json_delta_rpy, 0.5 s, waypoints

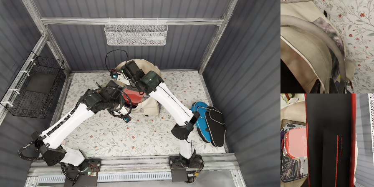R 366 1 360, 74 16 -65, 67 -25 70, 35. L 256 67 277, 45 -30 -84, -45 74 -51, 12. Camera -161 -16 970, 57 -3 -82, -3 -100 1

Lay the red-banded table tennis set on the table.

{"right": {"position": {"x": 18.5, "y": -50.0, "z": 65.5}, "rotation": {"roll": -12.1, "pitch": -15.2, "yaw": -3.9}, "grip": 0.00}, "left": {"position": {"x": -1.5, "y": -0.6, "z": 3.7}, "rotation": {"roll": -1.5, "pitch": 1.9, "yaw": -1.5}, "grip": 0.00}}
